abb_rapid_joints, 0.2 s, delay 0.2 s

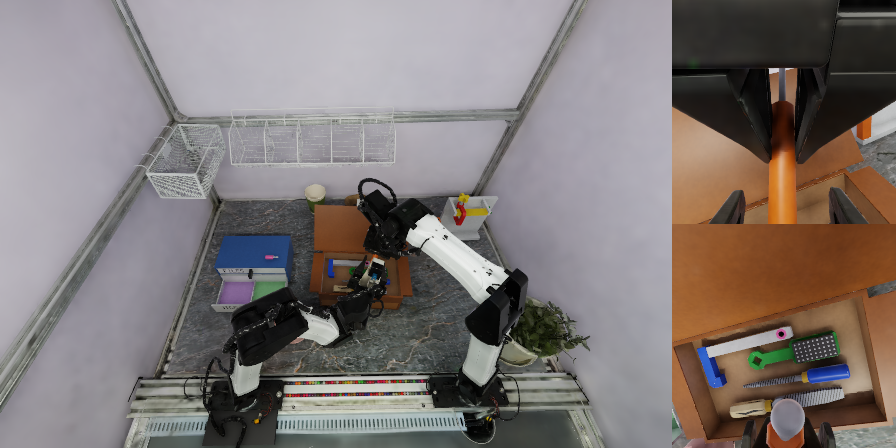R joints 38 106 109 -76 8 58, 333 -71 212, 31 7 -95, -33 -93 -18, 15. L joints -64 109 45 69 -43 14, 308 -59 182, 94 -35 3, -34 -93 -17, 50. Camera -115 52 888, 63 0 -77, -1 -100 -1
T_ROB_R: MoveAbsJ [38.3,106.1,108.8,-75.9,7.9,57.5], vmax, fine, tool0;
T_ROB_R: g_MoveTo 14.5;
T_ROB_L: MoveAbsJ [-63.5,109.3,44.5,69.0,-43.4,14.0], vmax, fine, tool0;
T_ROB_L: g_MoveTo 49.8;

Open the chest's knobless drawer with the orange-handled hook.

T_ROB_R: g_MoveTo 0.0;
T_ROB_L: MoveAbsJ [-63.5,109.3,44.5,68.6,-43.4,14.0], vmax, fine, tool0;
T_ROB_L: g_MoveTo 44.8;
